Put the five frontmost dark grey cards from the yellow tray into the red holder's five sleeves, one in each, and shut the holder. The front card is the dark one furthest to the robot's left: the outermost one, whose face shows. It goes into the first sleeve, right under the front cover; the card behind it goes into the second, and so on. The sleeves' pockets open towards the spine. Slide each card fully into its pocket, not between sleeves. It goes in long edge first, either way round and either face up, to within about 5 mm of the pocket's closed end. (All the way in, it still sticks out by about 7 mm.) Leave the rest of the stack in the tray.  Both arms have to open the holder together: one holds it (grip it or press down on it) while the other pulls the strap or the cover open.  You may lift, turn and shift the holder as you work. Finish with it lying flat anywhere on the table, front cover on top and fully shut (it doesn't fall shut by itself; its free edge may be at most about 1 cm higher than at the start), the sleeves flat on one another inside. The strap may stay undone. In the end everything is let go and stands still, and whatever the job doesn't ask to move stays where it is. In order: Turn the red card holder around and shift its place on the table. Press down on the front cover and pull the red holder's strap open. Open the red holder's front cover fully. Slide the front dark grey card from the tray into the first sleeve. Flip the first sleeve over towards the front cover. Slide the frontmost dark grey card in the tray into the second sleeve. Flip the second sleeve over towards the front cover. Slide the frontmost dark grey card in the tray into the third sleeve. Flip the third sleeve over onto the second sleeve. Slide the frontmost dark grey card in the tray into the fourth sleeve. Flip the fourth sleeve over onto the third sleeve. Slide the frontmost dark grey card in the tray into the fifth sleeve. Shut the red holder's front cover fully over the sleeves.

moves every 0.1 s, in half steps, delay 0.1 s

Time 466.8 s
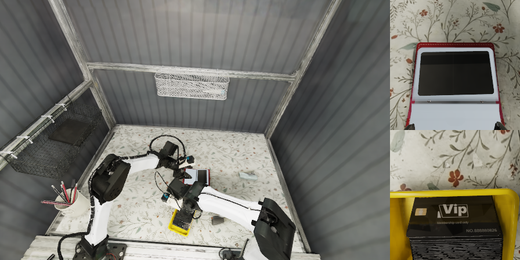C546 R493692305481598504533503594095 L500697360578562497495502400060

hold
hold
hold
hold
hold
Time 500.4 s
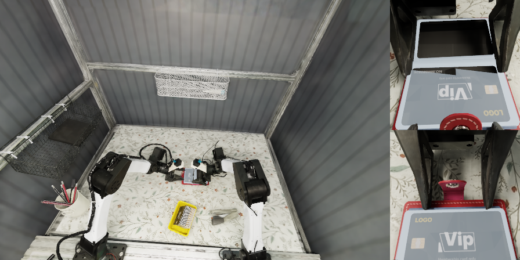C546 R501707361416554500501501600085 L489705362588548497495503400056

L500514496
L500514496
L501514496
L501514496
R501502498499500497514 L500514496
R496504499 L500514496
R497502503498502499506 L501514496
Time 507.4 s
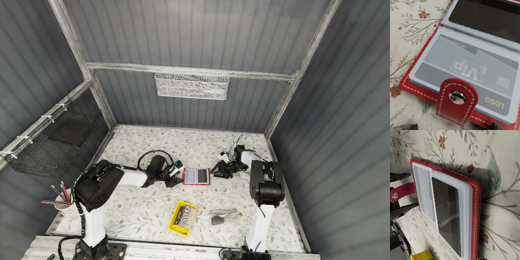C546 R527698358420560502560580498032 L486706360571563532541499409056

L510438534511440487500
L508438535511440487500
L506436535512438485500
L504436534512438485500
L502436533512438485500
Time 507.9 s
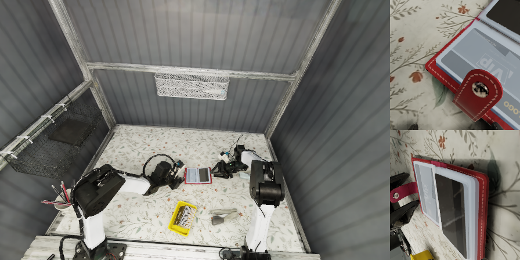C546 R527698358420560502560580498032 L485707362553565554569503428056

L500438532512438485500
L498438532512436485500
L498438532511436487500
L491438533510452485500
L487438533512470481500
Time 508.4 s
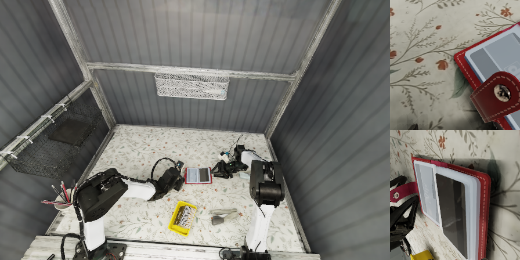C546 R527698358420560502560580498032 L483706362529566569589508455056

L482438534513482479500
L481438531513490479500
L485442528513494479500
L492444525512498481500
R498508495500504500500 L499446523512500481500
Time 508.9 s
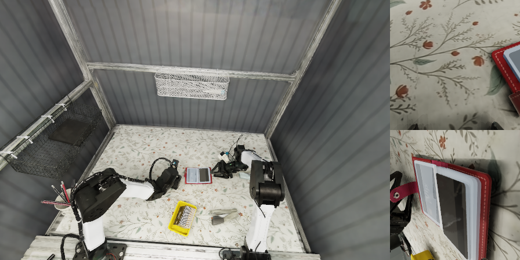C546 R527698358420560502560580498032 L476706364522566572593508465056

R495516490500508500500 L501450520512502481500
R493524484500512500500 L503456520511502483500
R494524483500514500500 L505460519511504483500
R495510496504510500500 L506466517510504485500
R493498506509506499500 L504472517510504485500
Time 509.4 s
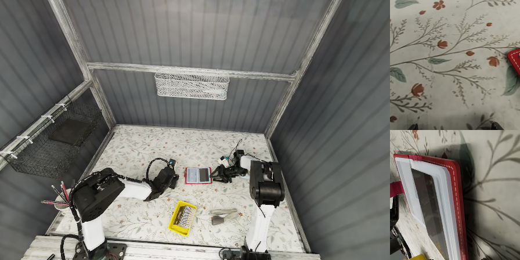C546 R527704355420560503559580492032 L473706365522564574594506467056

R494496509510504497500 L507480516508504486500
R493500502505502498500 L509484514507504488500
R493504497 L512490513506506490500
R493502495 L511496511504506491500
R497502492 L510502508503506493500
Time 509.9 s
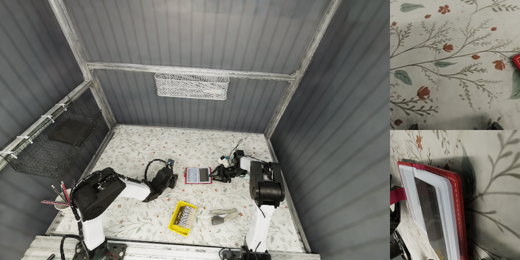C546 R526705357419559506558581493031 L472706366523561576594505467056

R497502490 L510506506500506494500
R497502490 L510508502500506494500
R497502490 L507508498497506497500
R499502491 L506508496495506496500
R498502493 L506508496494506498500
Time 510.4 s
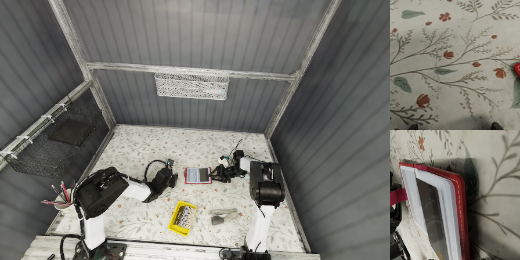C546 R525705357419558507558581494031 L473706368524558578595503468056

R502502494 L506508496494506498500
R503502497 L506508496494506498500
R504502500 L506508496494506498500
R504502500 L506508496494506500500
R504502500 L506508496494506500500
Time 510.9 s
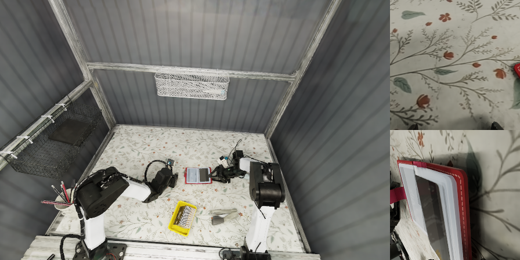C546 R525705356420559507559581494031 L473706368525558578595503468056

R504502500 L507508494494506500500
R503502499 L507508494494506500500
L506508496494506500500
L506508496494506500500
L506508496494506500500
L506494490494506500500
L508482486494506500500
L510468480494506500500
L513456477494506498500
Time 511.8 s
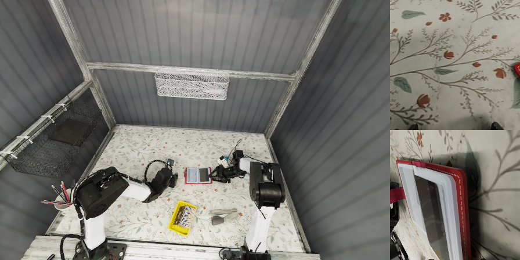C546 R525705356420560507560580494031 L472706368524558578595504468056

L533454466497506497500
L553452458501506492500
L561452464503506488500
L564460478504506484500
L563466493503506482500
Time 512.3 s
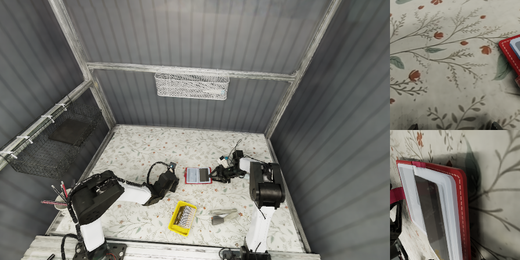C546 R525705356420560507560580494031 L474706361519563576594509468056

L567472499503508482500
L566472500504508480500
L558480501501508481500
L549486500501508481500
L548490499501510481500
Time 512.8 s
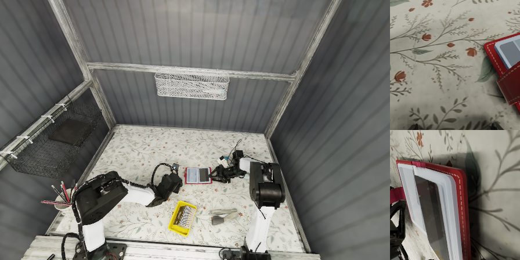C546 R525705356420560507560580494031 L478706360519561577595509470056

L544494498500510483500
L540500496498512484500
L538506496496512488500
L535504492494512489500
L532504491493512491500
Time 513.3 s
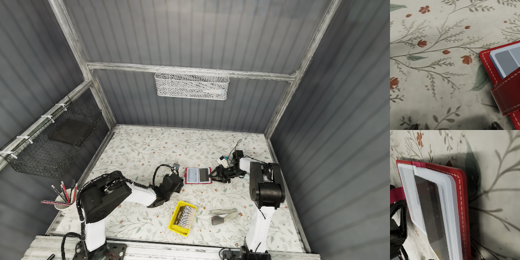C546 R525705356420560507560580494031 L480706361520558579595506471056

L530504488492512493500
L530504488492512493500
L530504488492512493500
L530504488492514493500
L530504488492514493500
L530504488492514493500
L529504488492514493500
L528504489492512493500
L526504489492512493500
L528504489492512493500
L528504489492512493500
L526504489491512494500
L528504489492512493500
L528504489492512493500
L526504489491512494500
L528504489491512494500
L526504489491512494500
R494500500500490500500 L521504491493510495500
R485500500500480500500 L514504492495508496500
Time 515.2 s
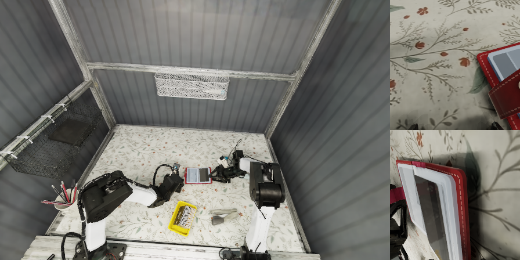C546 R525705356420560507560580494031 L480706362521558579595506471056

R482492502500482500500 L506502496496504499500
R478482506503486503500 L501502496498502499500
R476474506504490506500 L496502499500500500500
R476466512505492509500 L489502500501498503500
R469452518507494509500 L491502501
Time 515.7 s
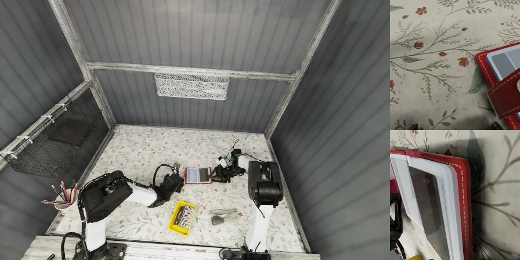C546 R525705354423563500563577494031 L480706361521558579595505471056

R462440526511496511500 L492504499
R455432527513496511500 L494504500
R452426528513498511500 L492504499
R456424530515498512500 L494504498
R460428531516500513507 L494504498
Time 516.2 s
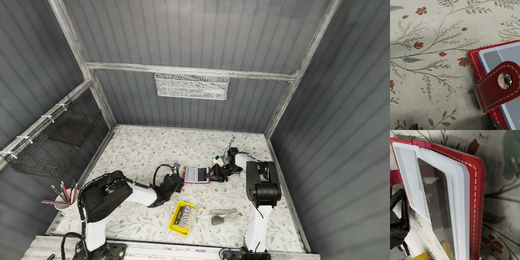C546 R520702353424564496564576493031 L480706362521558579595505471056

R462434530515500512507 L494504498
R463440528515498512500 L492504499
R462440530516498513505 L492504499
R463440528516498515500 L492504499
R463440528518498515500 L492504499
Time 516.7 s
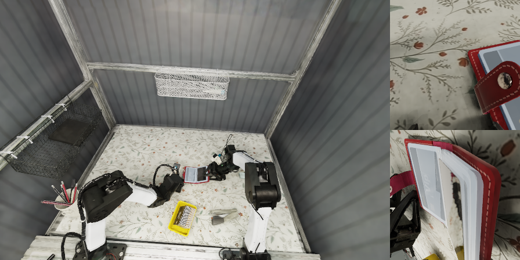C546 R517699354424565496565576492041 L480706362521558579595505471056

R464440531518498514500 L494504500
R468442532520498514500 L494504498
R472444532520496514500 L494504498
R477446532520496514500 L492504499
R479446532520496514500 L492504499
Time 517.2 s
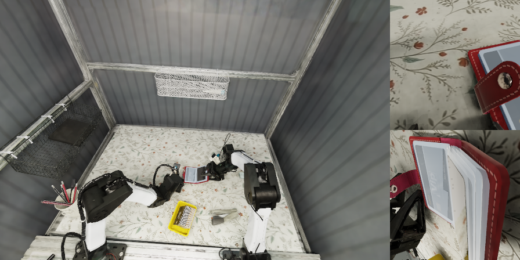C546 R515697354424565496565575491042 L480706362521558579595505471056

R479448531520496514500 L492504499
R479450531520496514500 L494502498
R480454524518496514500 L494504498
R482464514512496513500 L492504499
R486478508506498511500 L492504499
